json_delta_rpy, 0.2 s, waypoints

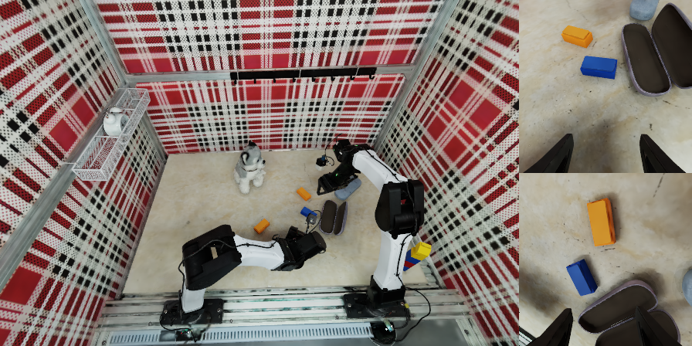R 404 -205 115, 4 32 -95, 42 -86 -28, 56. L 234 -97 75, 71 -35 -61, -49 -87 -6, 63. Camera -135 68 881, 65 0 -76, -3 -100 -2

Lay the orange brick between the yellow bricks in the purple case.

{"right": {"position": {"x": 30.7, "y": 19.6, "z": -18.5}, "rotation": {"roll": -8.8, "pitch": -4.1, "yaw": 3.8}, "grip": 0.59}, "left": {"position": {"x": 6.4, "y": 37.8, "z": 2.0}, "rotation": {"roll": 3.1, "pitch": 4.0, "yaw": -5.9}, "grip": 0.61}}
